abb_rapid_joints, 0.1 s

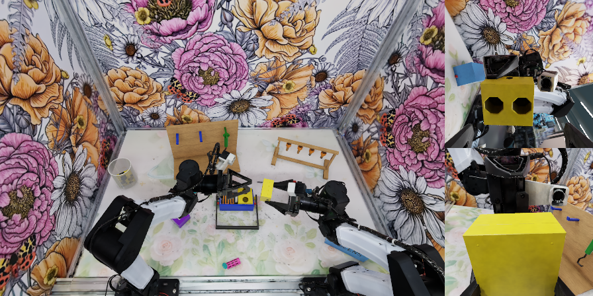R joints 13 69 19 48 -61 -15, 238 -96 215, 27 96 -2, 94 -25 24, 56. L joints -30 92 41 57 65 -81, 248 -15 248, -9 -100 4, -25 6 97, 81. Camera -134 67 880, 65 -1 -76, -1 -100 0
T_ROB_R: MoveAbsJ [13.1,69.0,18.8,48.1,-61.0,-14.6], vmax, fine, tool0;
T_ROB_R: g_MoveTo 56.2;
T_ROB_L: MoveAbsJ [-29.5,92.3,41.3,57.2,65.4,-81.1], vmax, fine, tool0;
T_ROB_L: g_MoveTo 80.6;

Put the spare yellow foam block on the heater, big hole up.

T_ROB_R: MoveAbsJ [13.0,68.7,19.4,48.7,-61.4,-14.2], vmax, fine, tool0;
T_ROB_R: g_MoveTo 46.1;
T_ROB_L: MoveAbsJ [-30.8,92.7,39.5,60.6,64.4,-81.9], vmax, fine, tool0;
